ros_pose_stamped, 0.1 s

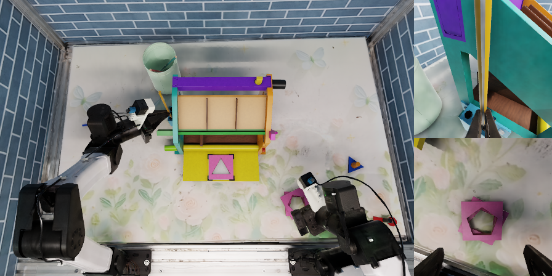R 155 -256 90, 25 12 -96, 43 -90 0, 91. L 428 158 127, 47 -85 -24, -87 -49 1, 5. Camera 154 18 868, 26 2 -97, -1 -100 -2
right_pose: {position: {x: 0.1551, y: -0.2557, z: 0.0897}, orientation: {x: -0.966, y: -0.218, z: -0.138, w: 0.032}}
right_gripper: {position: 0.0911}
left_pose: {position: {x: 0.4284, y: 0.1581, z: 0.1274}, orientation: {x: 0.680, y: -0.396, z: 0.529, w: 0.316}}
left_gripper: {position: 0.0051}

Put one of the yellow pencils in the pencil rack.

right_pose: {position: {x: 0.1549, y: -0.2555, z: 0.0896}, orientation: {x: -0.966, y: -0.218, z: -0.137, w: 0.032}}
right_gripper: {position: 0.0922}
left_pose: {position: {x: 0.4264, y: 0.1581, z: 0.1166}, orientation: {x: 0.683, y: -0.395, z: 0.526, w: 0.317}}
left_gripper: {position: 0.0000}
